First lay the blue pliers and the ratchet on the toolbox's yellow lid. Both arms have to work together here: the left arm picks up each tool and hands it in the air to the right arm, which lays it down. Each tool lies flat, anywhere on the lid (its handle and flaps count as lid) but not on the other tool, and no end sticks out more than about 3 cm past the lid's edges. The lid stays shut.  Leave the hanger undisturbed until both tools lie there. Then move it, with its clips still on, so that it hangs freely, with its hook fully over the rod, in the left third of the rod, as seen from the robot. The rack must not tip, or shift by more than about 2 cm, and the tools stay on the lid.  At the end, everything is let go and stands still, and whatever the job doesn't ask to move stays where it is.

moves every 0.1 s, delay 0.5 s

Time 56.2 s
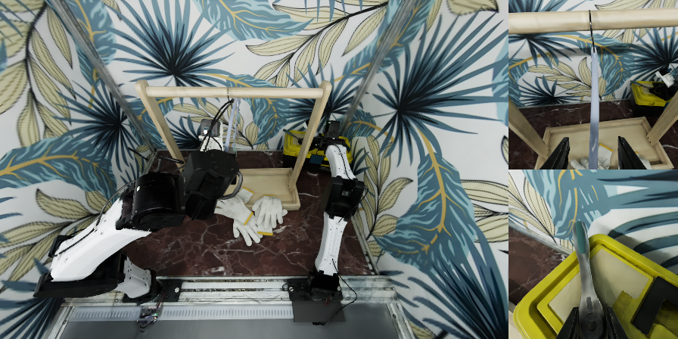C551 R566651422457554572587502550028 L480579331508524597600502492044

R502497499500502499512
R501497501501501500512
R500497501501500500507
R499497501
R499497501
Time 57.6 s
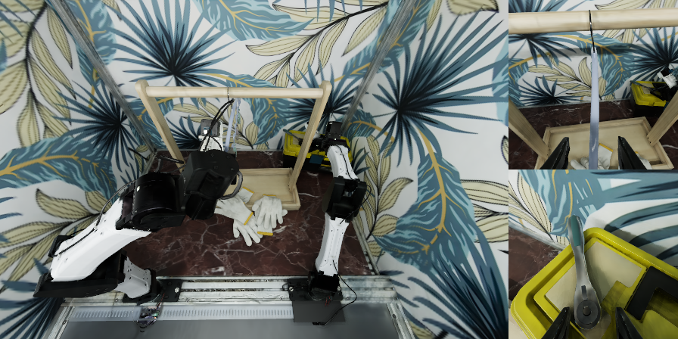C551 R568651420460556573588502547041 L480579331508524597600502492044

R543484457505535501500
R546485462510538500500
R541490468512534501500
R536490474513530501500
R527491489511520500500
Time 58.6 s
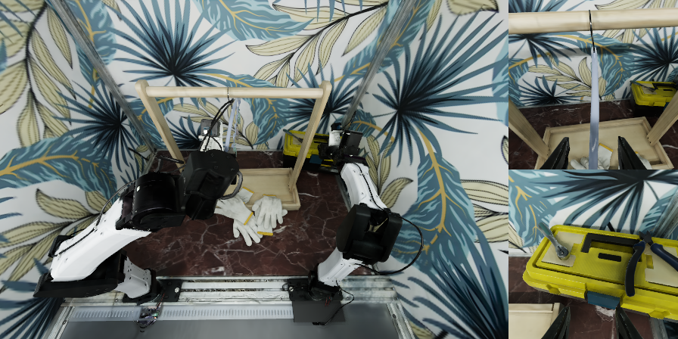C551 R584634393498550587600501501041 L480579331508524597600502492044

R503505503
R501506502
R500505502
R500505502
R499505502
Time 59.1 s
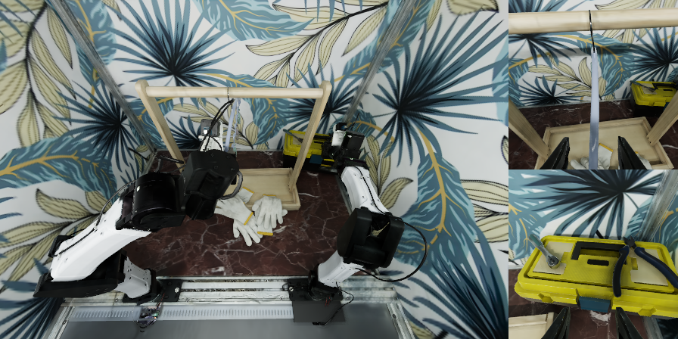C551 R587631393504545589600501495041 L480579331508524597600502492044

R499504502
R500504501
R500504501
R500503501
hold
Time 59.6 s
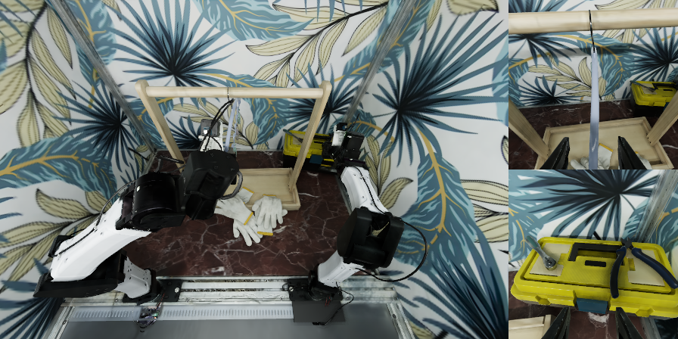C551 R588631393506544590600501493041 L480579331508524597600502492044

hold
hold
hold
L502503508498500500500
L504505516496501500500
L506509527494501501500
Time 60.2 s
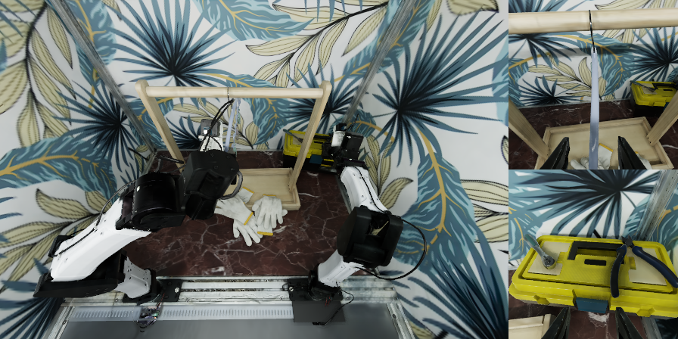C551 R588633394506545589600501493041 L480579331508524597600502492044

L509516535492502503500
L513524535491503505500
L513526532491504505500
L512522525493504505500
L510517521495504504500
L510515519497503503500
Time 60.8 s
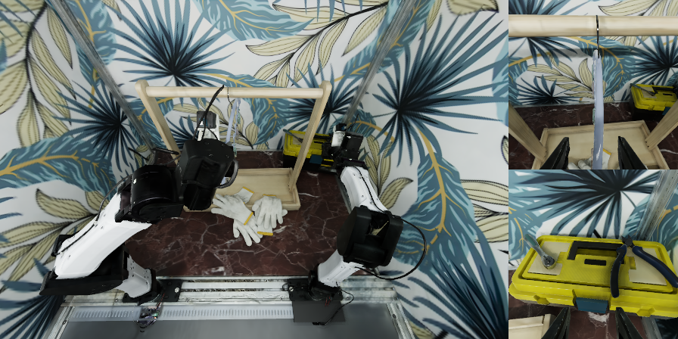C551 R588633394506545589600501493041 L479577336507525596600498493044

L510514519498503502500
L511512515498502502495
L511512511498502503495
L511509507499502502490
L508506505499502502490
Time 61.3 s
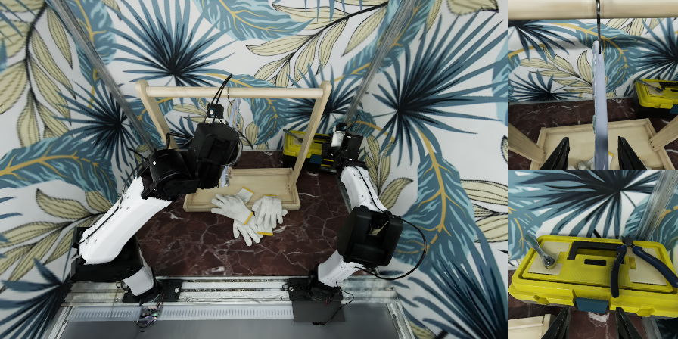C551 R588633394506545589600501493041 L480583347507533594600499493044

L507506505499501501490
L506506505499501502494
L506505505
L504503504
L501500501
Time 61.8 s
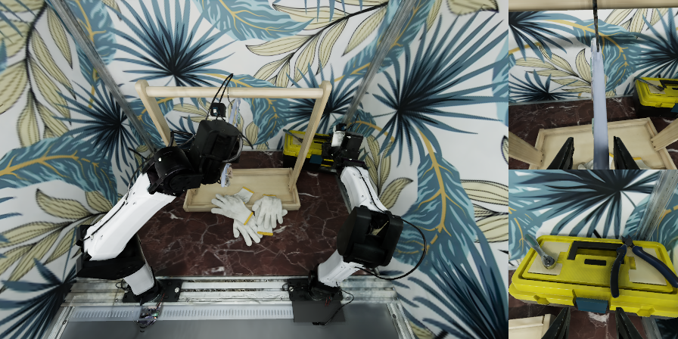C551 R588633394506545589600501493041 L481585350508534594600500491034

L499499500
L499498500501500499495
L499498499501500499495
L499499499500500499490
L498499499500500500490
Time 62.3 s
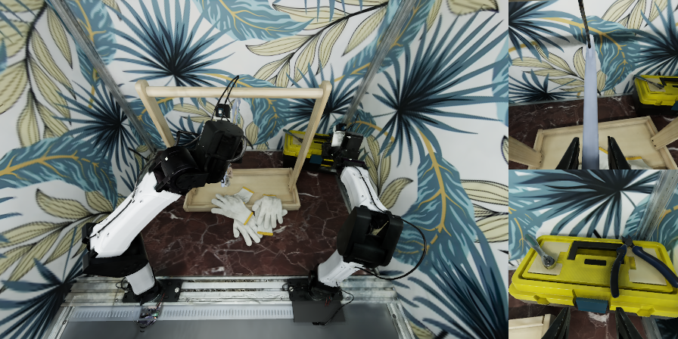C551 R588633394506545589600501493041 L483587352509535593599501490026

L498499498500500500491
L498499498
L498499498
L498499498
L498499498
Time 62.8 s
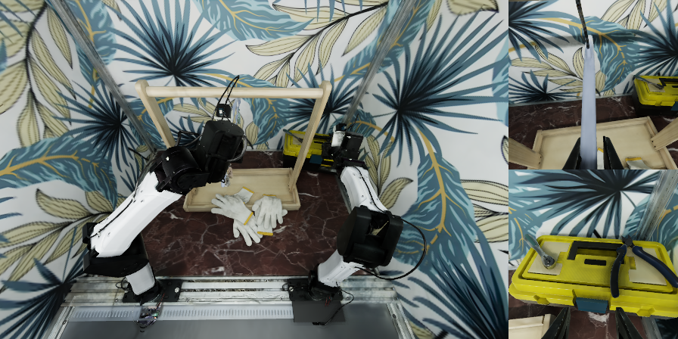C551 R588633394506545589600501493041 L483587352509535593599501490018

L498499498500500500495
L498499499500500500495
L498499499500500500495
L499499499500500500505
hold
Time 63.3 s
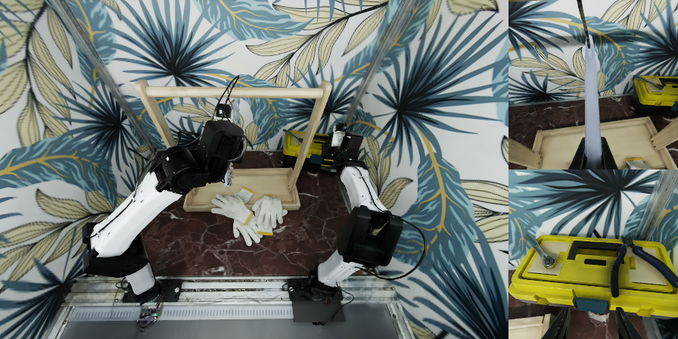C551 R588633394506545589600501493041 L483587352509535593599501490011

hold
hold
hold
hold
L497495500
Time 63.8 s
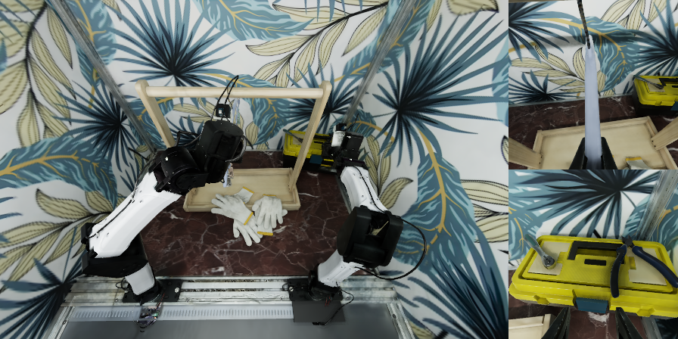C551 R588633394506545589600501493041 L483587352509535593599501490010

L495491500
L484491500
L476495502
L467502504499499500500
L462496502
L460493501501501497500
L462494502502502497500
L465495503501502497500
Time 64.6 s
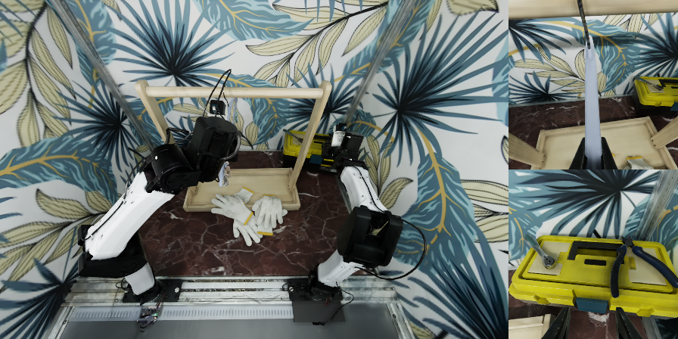C551 R588633394506545589600501493041 L479585351509535593599502490010

L468495504502503497500
L473496504502503498500
L478496504502504498500
L490498504502504499500
L498501505502504499500
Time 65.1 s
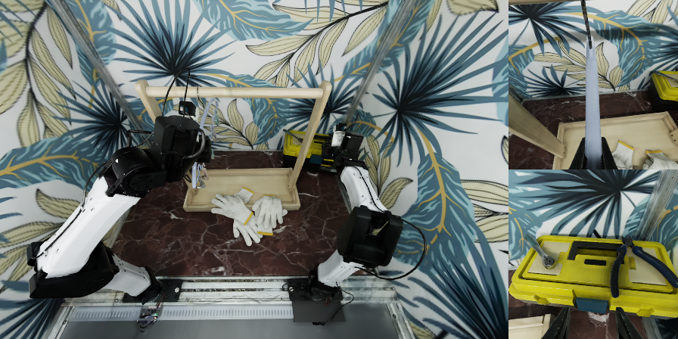C551 R588633394506545589600501493041 L459586350506538592600503493011

L505504506502504499500
L507507506502503499500
L507506505
L506505505
L505505504499502501514
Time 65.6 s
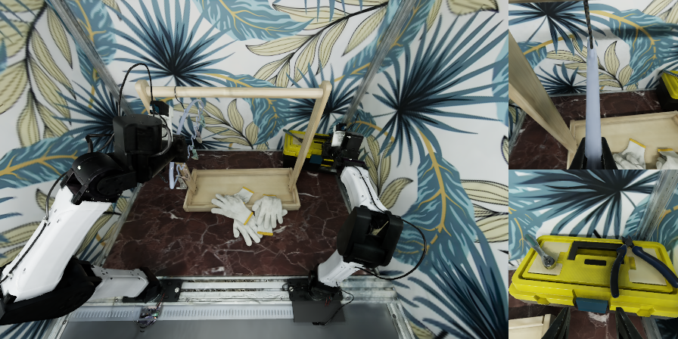C551 R588633394506545589600501493041 L446585349506539592600501493011

L505505504499502501506
L505505504
L505505504
L504504504
L503502504
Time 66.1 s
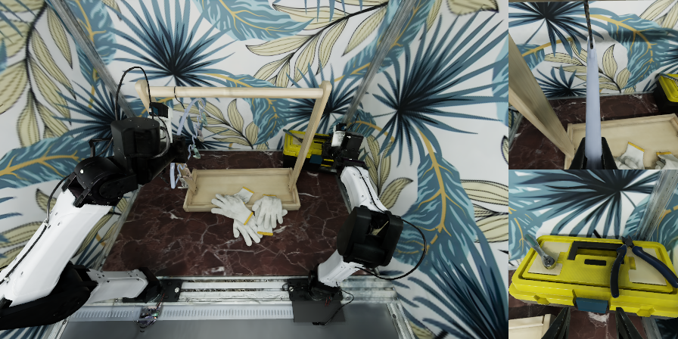C551 R588633394506545589600501493041 L446586350508536593600499492012

L503502503
L502501503500500500523
L502501503500500500524
L502501503500500500513
L502501503
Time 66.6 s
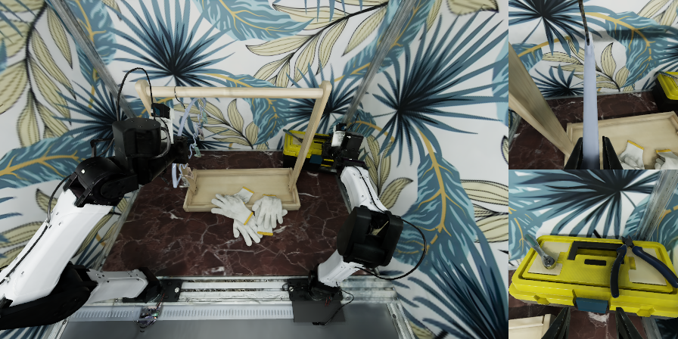C551 R588633394506545589600501493041 L447587350509537592600500490017

L501500502
hold
L500493492
L500487483
L497479469
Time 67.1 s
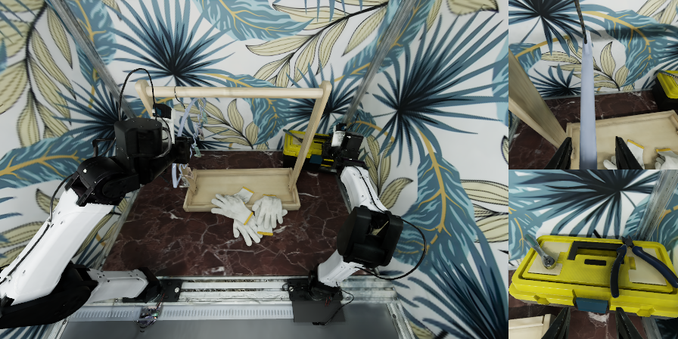C551 R588633394506545589600501493041 L447587350509537592599500490040

L494473458502499500500
L490476451504497500500
L485480446507496501500
L479483450509494500500
L474487457510493499500
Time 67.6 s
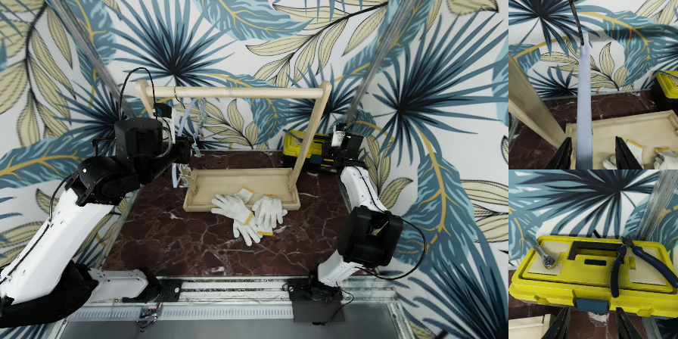C551 R588633394506545589600501493041 L448587350510537592599500489040

L476493476507492500500
L483496490504492500500
L489496498502493499500
L493499499501495499500
L495499499501497499500
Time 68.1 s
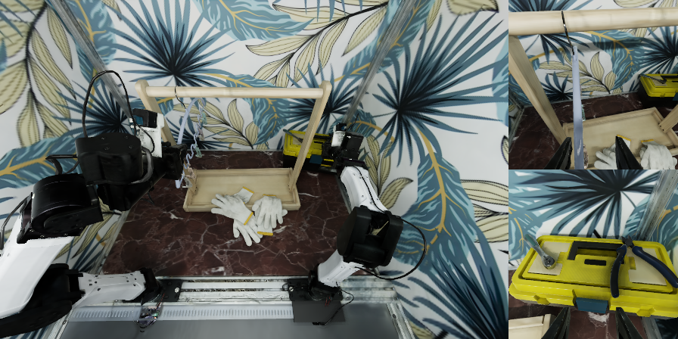C551 R588633394506545589600501493041 L450576330515529595599501484040

L496499498
L497499498
L497499498
L497499498
L497499498
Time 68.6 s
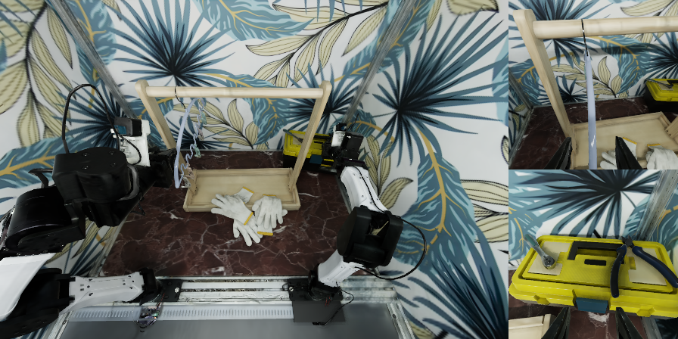C551 R588633394506545589600501493041 L446575326510524596599501489040

L498499499
hold
hold
hold
hold
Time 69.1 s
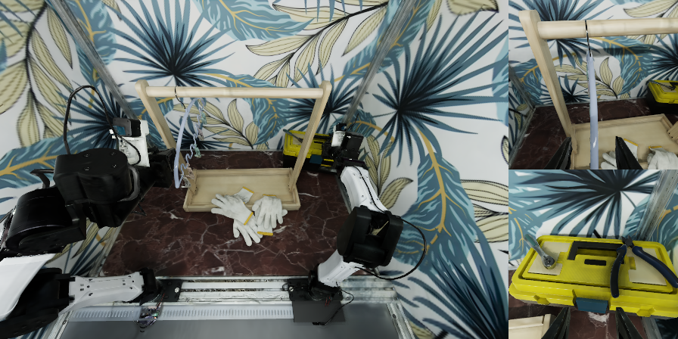C551 R588633394506545589600501493041 L445575326509524597600501491040

hold
hold
hold
hold
hold
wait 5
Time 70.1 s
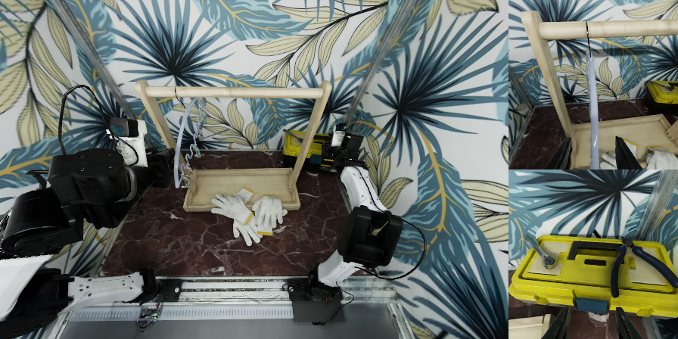C551 R588633394506545589600501493041 L445575326509523597600500490040

done
